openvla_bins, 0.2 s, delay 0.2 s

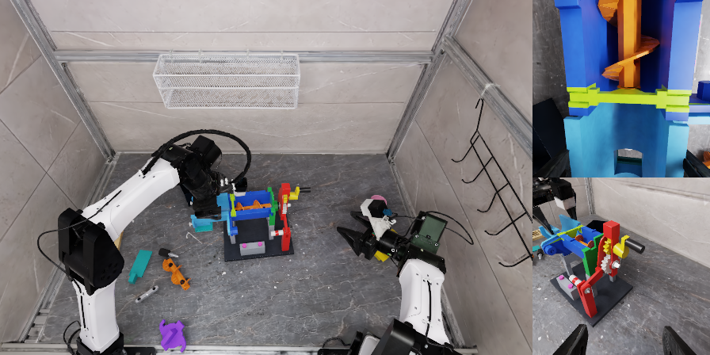R 214 118 759, -71 -34 61, 68 -56 48, 60. L -145 79 852, 23 51 83, 13 83 -54, 77. Camera 873, 0 -65 -76

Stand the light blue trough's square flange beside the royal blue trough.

128 128 128 128 128 128 164 127 127 127 128 124 128 99
